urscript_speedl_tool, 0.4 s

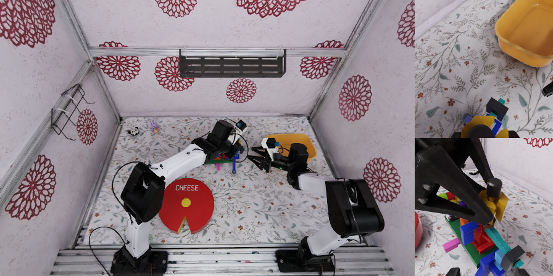R 196 717 507, -86 17 48, 48 0 88, 42. L 125 697 544, 56 61 56, 65 9 -75, 31. Camera 885, 0 77 64, 100 0 0

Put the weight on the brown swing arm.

speedl(in_tool([0.000, 0.000, 0.000, 0.00, 0.00, 0.00]), a=5) # right
rq_move(132) # right
speedl(in_tool([-0.013, 0.000, 0.007, 0.00, 0.00, 0.00]), a=5) # left
rq_move(199) # left
